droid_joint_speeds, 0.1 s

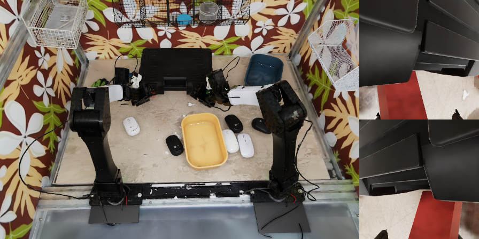R joints 28 117 70 1 -13 51, 436 -25 44, 48 53 -70, -12 -75 -65, 56. L joints -2 114 67 -11 36 -26, 446 187 47, 41 -61 -68, 4 -73 68, 56. Camera -186 44 869, 52 1 -86, -2 -100 -2

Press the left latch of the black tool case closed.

[-0.03, 0.05, 0.10, -0.05, -0.01, -0.01, 0.43, -0.01, 0.08, 0.16, -0.08, -0.01, -0.01, 0.42]
